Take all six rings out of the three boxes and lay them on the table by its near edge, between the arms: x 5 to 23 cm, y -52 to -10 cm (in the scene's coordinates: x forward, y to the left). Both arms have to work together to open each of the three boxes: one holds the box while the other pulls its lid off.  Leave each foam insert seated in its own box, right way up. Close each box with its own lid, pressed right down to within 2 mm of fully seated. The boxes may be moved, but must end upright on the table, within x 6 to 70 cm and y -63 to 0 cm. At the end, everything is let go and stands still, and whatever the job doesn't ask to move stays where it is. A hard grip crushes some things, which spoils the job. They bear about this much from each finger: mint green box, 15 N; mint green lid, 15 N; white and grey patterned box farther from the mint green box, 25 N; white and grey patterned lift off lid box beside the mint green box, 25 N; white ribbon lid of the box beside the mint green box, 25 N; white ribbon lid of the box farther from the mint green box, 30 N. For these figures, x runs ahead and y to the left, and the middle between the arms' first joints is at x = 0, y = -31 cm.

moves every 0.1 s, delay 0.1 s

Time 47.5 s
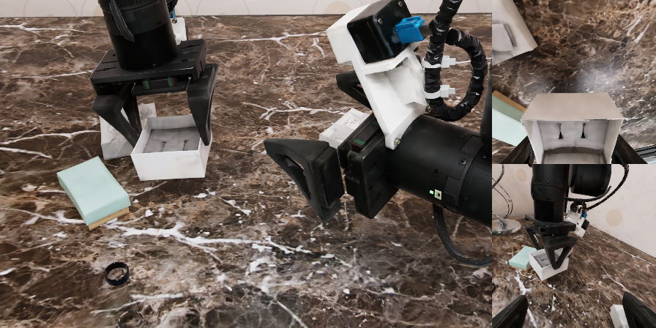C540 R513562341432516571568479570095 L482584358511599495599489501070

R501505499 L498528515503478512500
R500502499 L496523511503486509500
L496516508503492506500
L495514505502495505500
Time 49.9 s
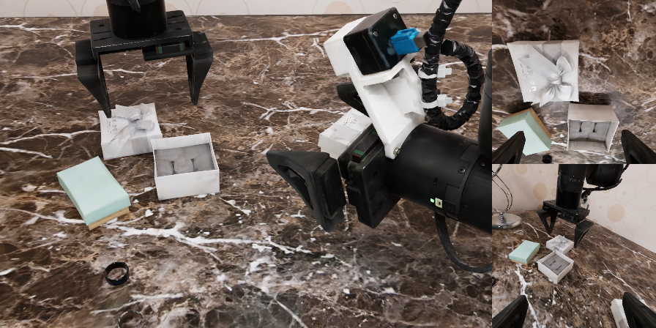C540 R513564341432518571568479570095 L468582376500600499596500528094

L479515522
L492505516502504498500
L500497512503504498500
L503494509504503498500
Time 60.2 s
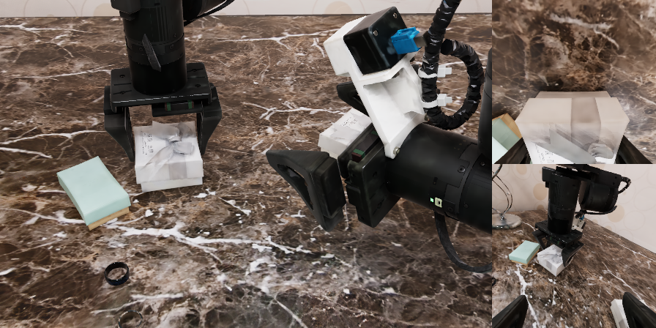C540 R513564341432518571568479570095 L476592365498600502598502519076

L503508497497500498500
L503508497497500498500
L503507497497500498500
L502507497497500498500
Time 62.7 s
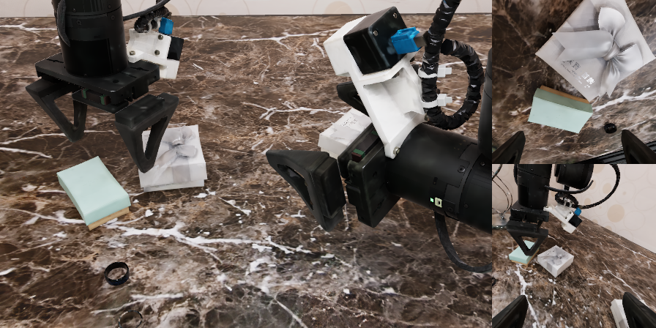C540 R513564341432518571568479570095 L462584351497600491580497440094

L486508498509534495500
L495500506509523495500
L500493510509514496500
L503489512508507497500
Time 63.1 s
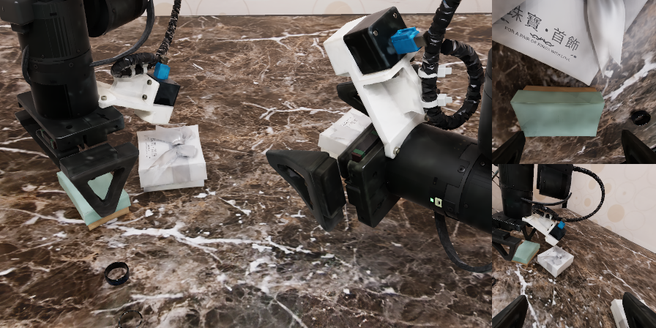C540 R513564341432518571568479570095 L457589347498600492563495422094

L502488509507504498500
L501488507506502498500
L501488506506501498500
L501489505505500498500
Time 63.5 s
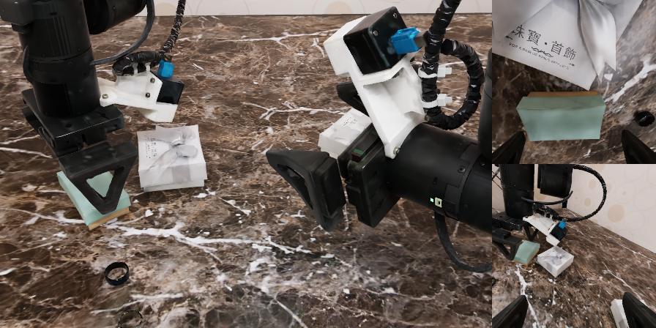C540 R513564341432518571568479570095 L458588349499600495559497419094

L501492504504500499500
L500497502
hold
hold
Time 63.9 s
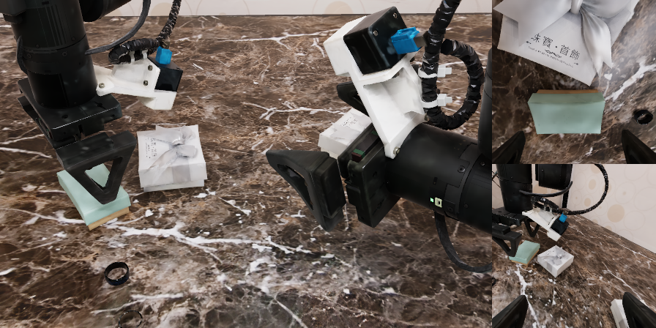C540 R513564341432518571568479570095 L458586350500600499559499419094

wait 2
L499505503
L497511505
L497517504
L497523501
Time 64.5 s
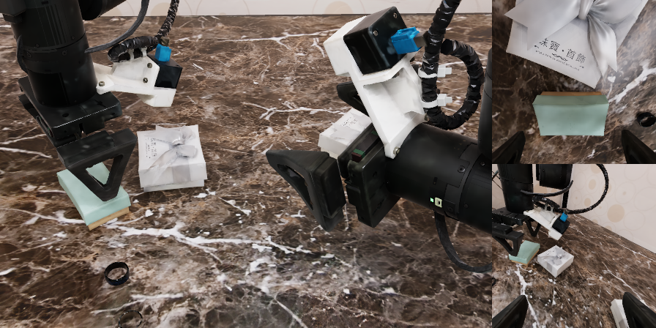C540 R513564341432518571568479570095 L458587351501600501559500419094

L499524498497501501500
L500522499
L500515500
L500511499
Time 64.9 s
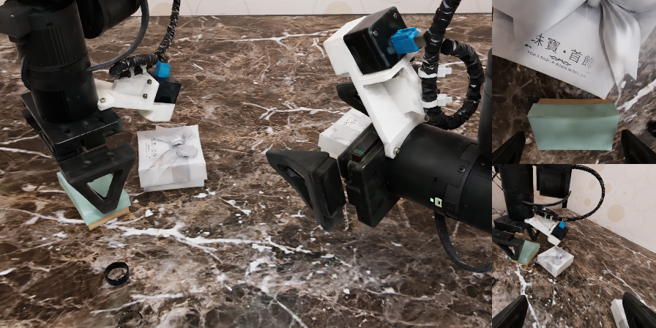C540 R513564341432518571568479570095 L457592352500600500559500419094

L499509498
L498508496
L498509495497500501500
L498508495497500501500
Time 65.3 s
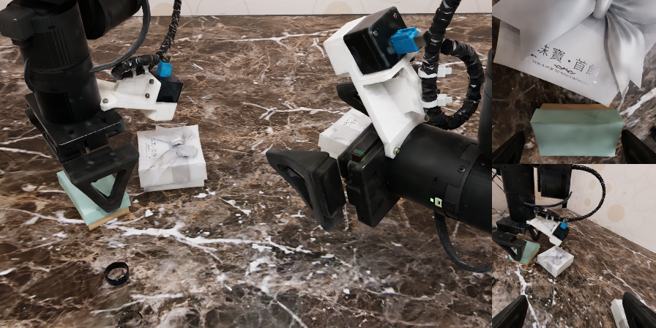C540 R513564341432518571568479570095 L458592352501600501558501419094

L499507496497500501500
L499504498
L500502499
hold
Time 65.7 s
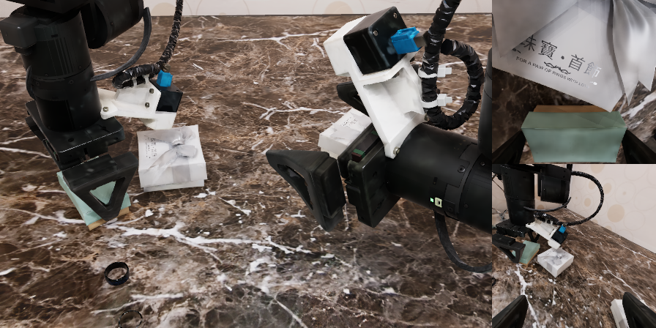C540 R513564341432518571568479570095 L457594351500600499559499419094

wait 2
R500500500500500500495 L501500500500500500495
R500500500500500500495 L501500500500500500495
R500500500500500500494 L501500500500500500494
R500500500500500500494 L500500500500500500494
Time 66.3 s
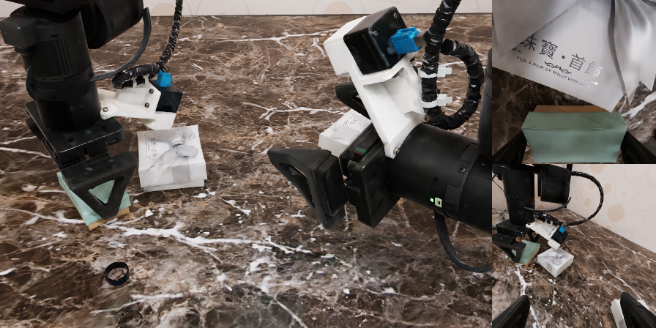C540 R513564341432518571568479570090 L457594351500600499559499419089

R500500500500500500494 L500500499500500500494
R500500500500500500494 L500500499500500500494
R500500500500500500494 L501499500500500500494
R500500500500500500494
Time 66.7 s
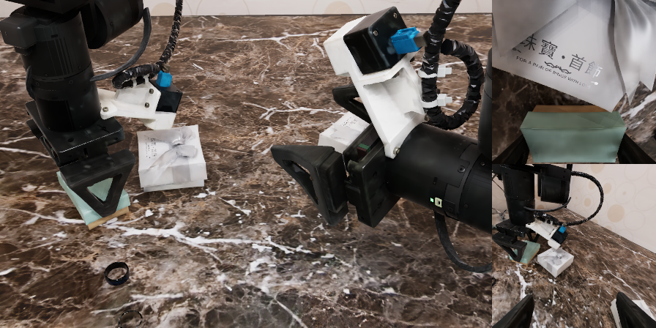C540 R513564341432518571568479570081 L457594351500600499559499419081

R500500500500500500494
R500500500500500500494
R485501506502495502494 L500488500
R471501511504490504500 L500476500
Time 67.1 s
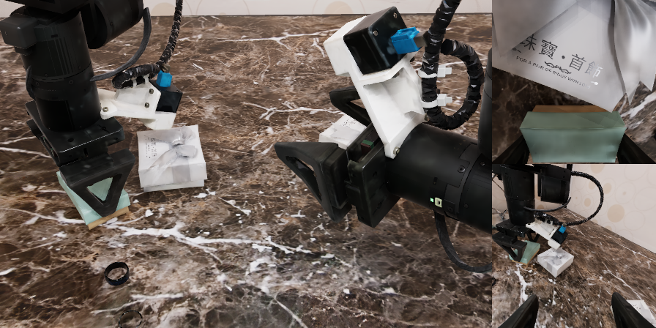C540 R512564341432517571568479570071 L457594351500600499559499419080

R462498513505487506500 L506455498
R461488511507486509500 L512437498
R472474505509489511500 L524432494500496492500
R484475501508492509500 L533438487496492487500
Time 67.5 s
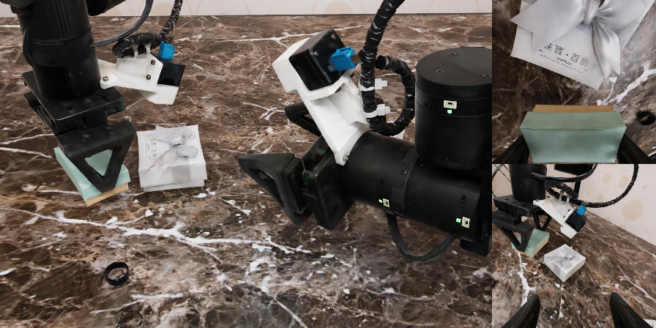C540 R501568346425517564561480577070 L461580353501600500558499419080

R494483499506495505500 L540456485490488480500
R498491499503497503500 L546469488487485475500
R499495500502498501500 L550479498486484472500
R500496500 L554486508486484471500
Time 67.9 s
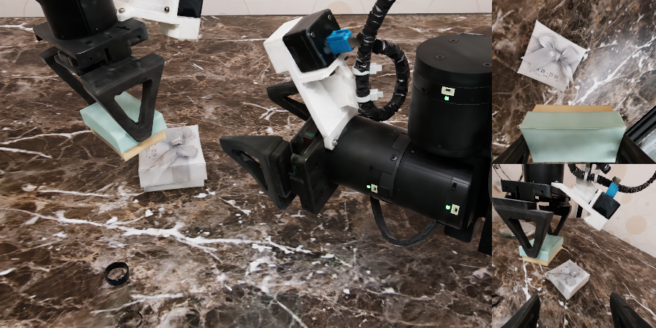C540 R500565345422512562559480578070 L471570351519598494565483426080

R500497501 L548490515489486475500
R500498500 L542491519493489479500
R500498500 L529489516497493485500
R500498500 L519488512500496489500
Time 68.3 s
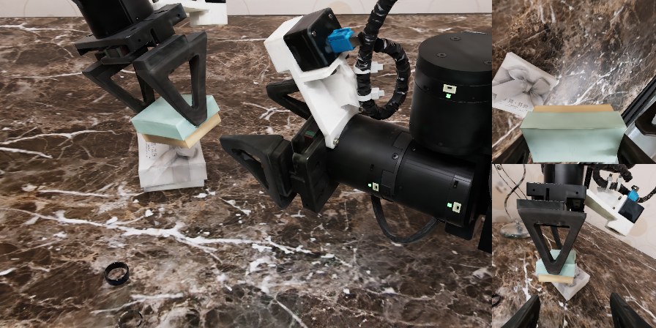C540 R500565345421511561558479579070 L484570353540591485568460438080

L511489508501497493500
L507490507501498495500
L506491507502498496500
L505491507502499496500
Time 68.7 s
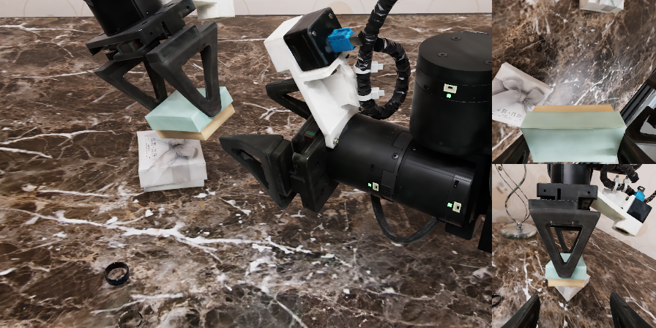C540 R500565345421511561558479579070 L485569354543589485568458440080

L504493506502499497500
L502495504
L501498502
hold
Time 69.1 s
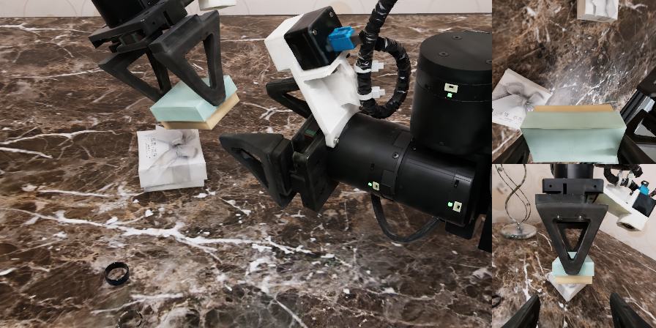C540 R500564345421511561558479579070 L487568355545588487567457440080

hold
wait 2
R495503505500501500495
R490505508499501501495
R481512516499501500495
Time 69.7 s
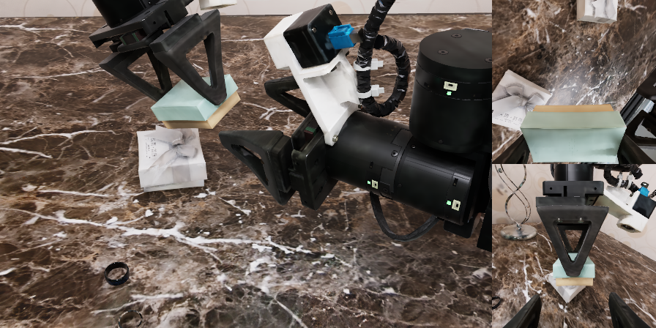C540 R499564346421510561558479579067 L487568355545588487567457440080

R476519521499501500495
R476520522499500500495
R479517520
R486511514
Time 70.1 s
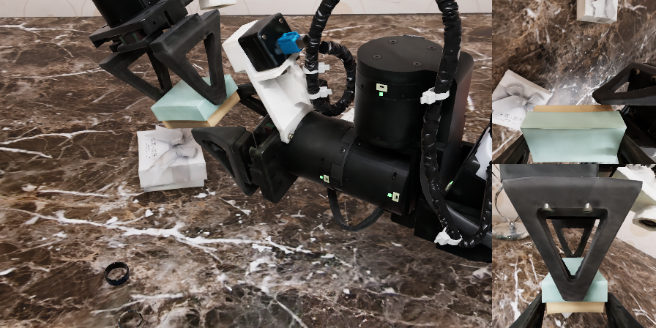C540 R491569353422511562559479578060 L487568355545588487567457440080

R489509509
R494508503
R497508500
R499508498
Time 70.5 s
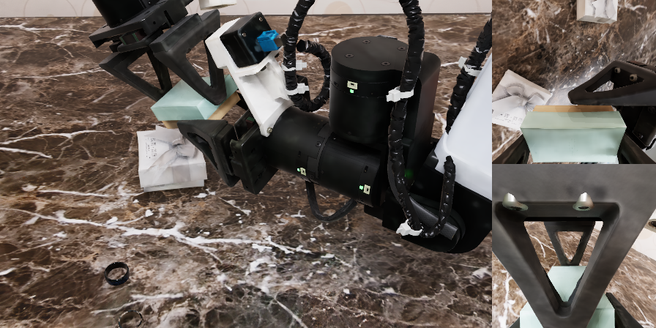C540 R488569357422509562559479578060 L487568355545588487567457440080

R499509498
R499509498
R499508498
R500505498
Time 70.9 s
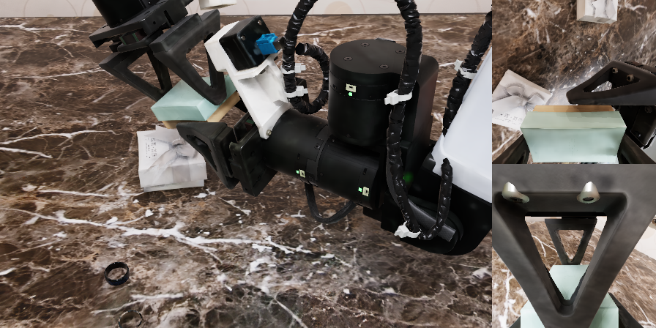C540 R488571356422510562559479578060 L487568355545588487567457440080

R500503499
R500502499
R500502499
hold
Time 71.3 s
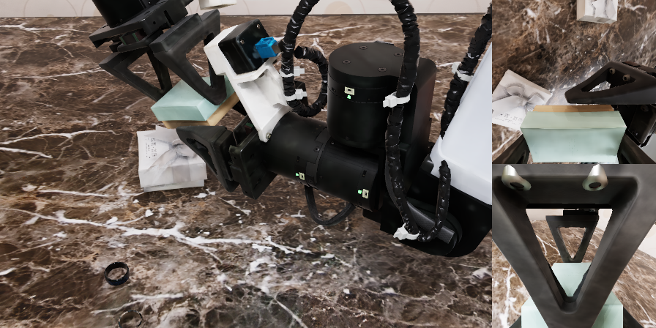C540 R488571356422510561559479578060 L487568355545588487567457440080

R501501499500500500495
R501501500500501500495
R501501500500501500494
R501501500500501499494
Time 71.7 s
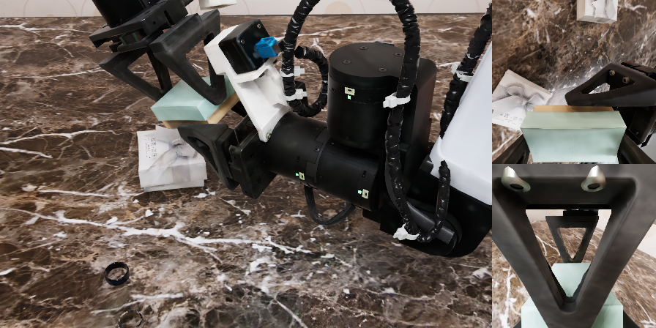C540 R488571356422510561559480578055 L487568355545588487567457440080

R501501500500501499494
R501501500500500499494
R501501500500500499495
hold
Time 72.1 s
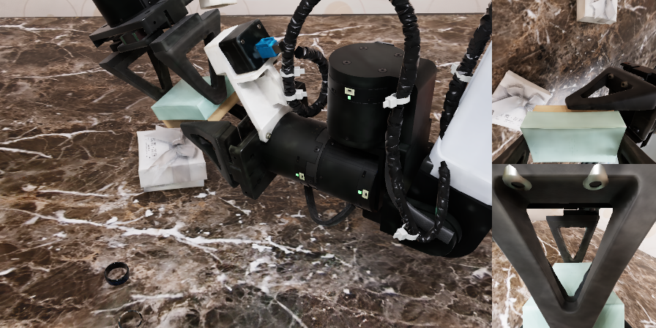C540 R488571356422510561559480578047 L487567356546588487567457440080

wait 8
L500500499
hold
L498497499
L497494500
R500496501 L496489501
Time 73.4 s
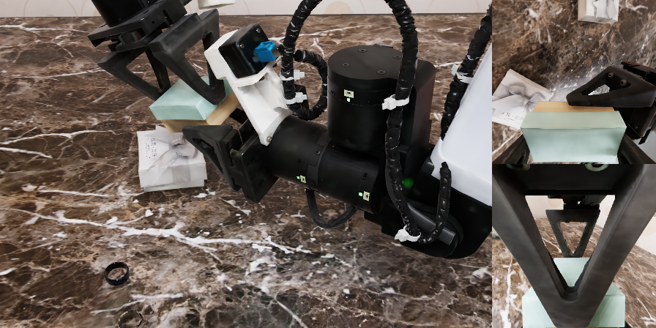C540 R488573356422512561558479579046 L486567356545588488568457440080

R499494501 L495486502
R499494501 L494481503
R499495500 L492478503
R499495501 L495482502
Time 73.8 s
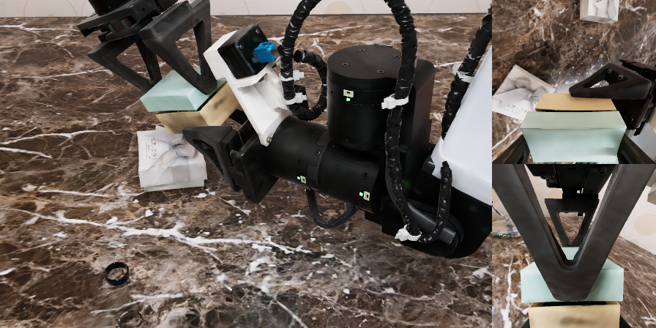C540 R488573356422512561558479579046 L483564356545589487569457441080

R500496501 L498488501501502498500
R500496501 L501494500
R499496501 L503496501
R499496500 L503496502
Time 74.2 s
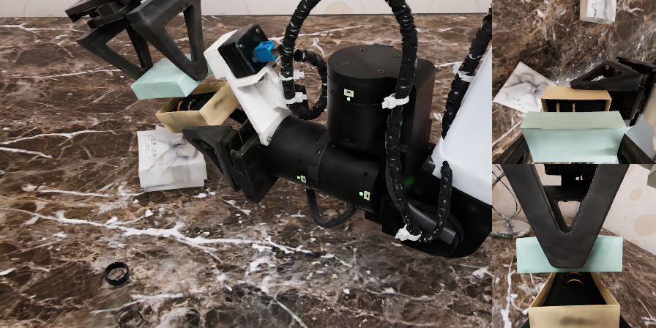C540 R488572356422512561558479579046 L482562356545589488568457441080

R499497501 L503496502
R499497501 L503496503
R499497501 L503497503
R499498500 L502499502
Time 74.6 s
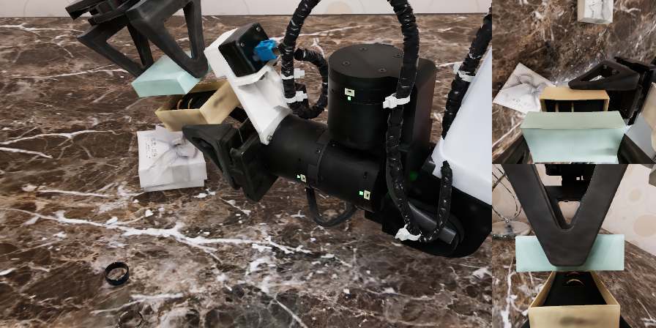C540 R488572356422511561558479579046 L483560356546588488567457440080

hold
L500502500
L500503500
L500502500
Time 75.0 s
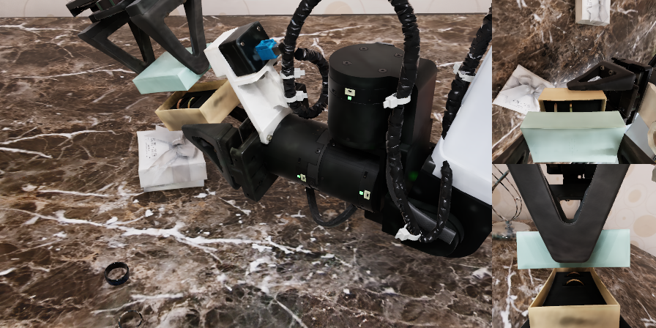C540 R488572356422511561558479579046 L483560356546588488567456440080

L500503500
L500502500
L500502500
L500502500
L500502500
L500502500
L500502500
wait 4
L487503505500496503500
L474505509499492506500
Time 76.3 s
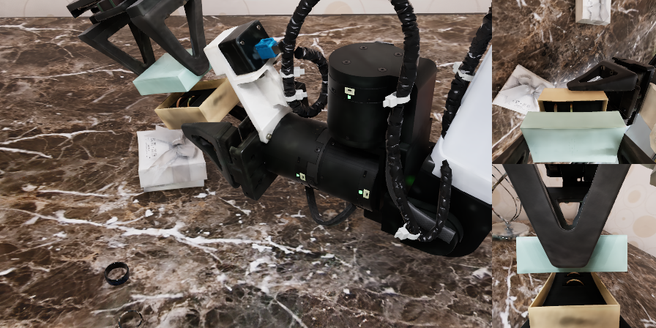C540 R488571356422511561558479579046 L483560356546588487567456440080

L455516515498484512500
L442526517497477518500
L438537515496472523500
L439542515497470526500
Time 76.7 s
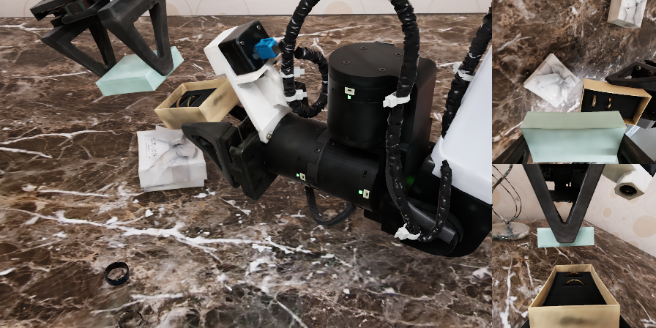C540 R488571356422511561558479579046 L470565361540592492580461453080

L444546516498468527500
L446551519499467527500
L452555518499469525500
L456556516500472523500
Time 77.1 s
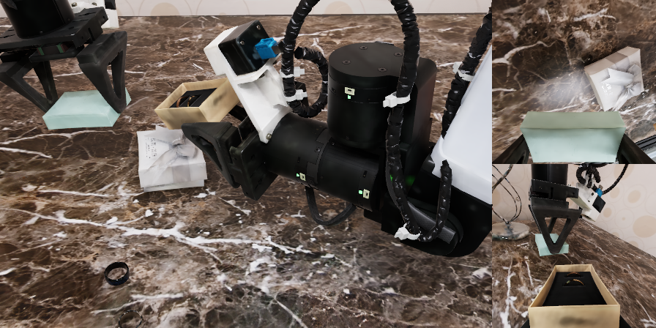C540 R488571356422511561558479579046 L455579365519598495596481481080

L468546513501479518500
L477536510503484514500
L486525508504490510500
L490519505503494507500
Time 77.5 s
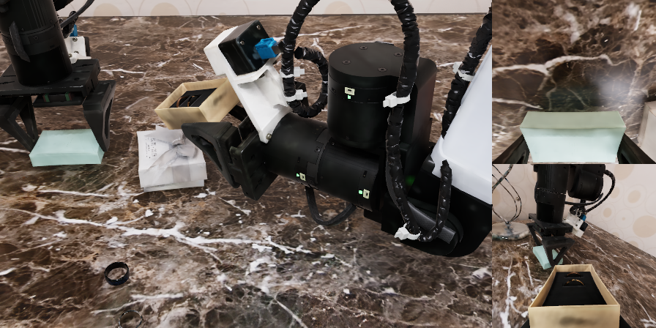C540 R488571356422511561558479579046 L447593368505600496600495501080

L492512503502497505500
L493508501501498504500
L493505499501498504500
L493504498500498504500
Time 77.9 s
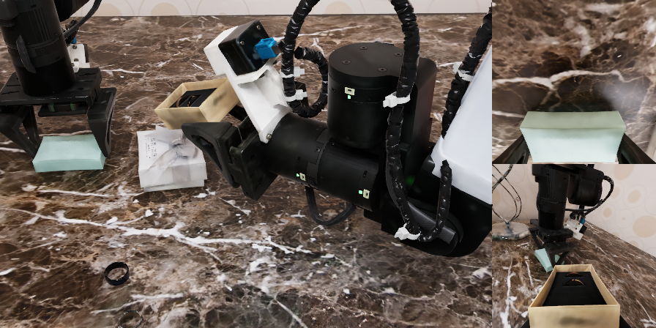C540 R488571356422511561558479579046 L446596370504600499600496504080

L493504496500499504500
L493504496499499504500
L494503497499499504500
L495501498500499503500
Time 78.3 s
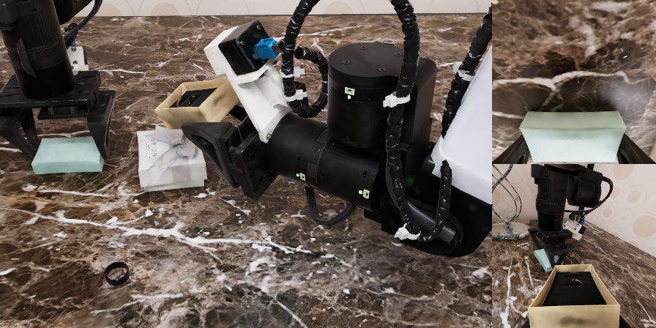C540 R488571356422511561558479579046 L445597370502600499600498505080

L497501498
L499501498
hold
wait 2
L499499498500500501509
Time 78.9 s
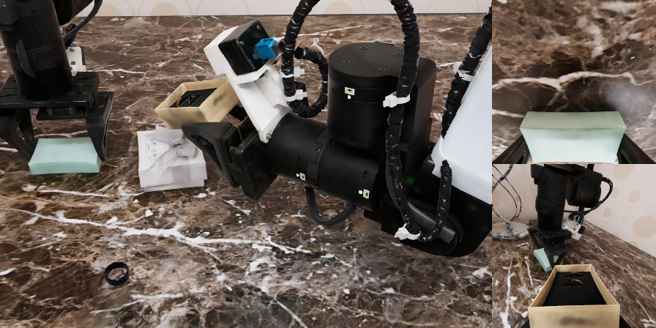C540 R488571356422511561558479579046 L445597369500600499600500505080

L499497498500500501509
L501481499500502499506
L504465501501504497500
L517443499502513490500
